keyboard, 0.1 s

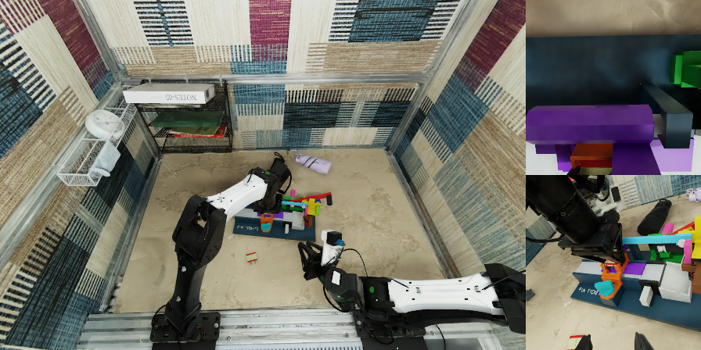R 120 695 292, -44 26 86, 85 42 32, 29. L 10 785 472, 3 98 21, 99 0 -12, 35. Camera 863, -1 78 63, 100 1 0

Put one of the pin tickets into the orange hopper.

R> x1 L> x3
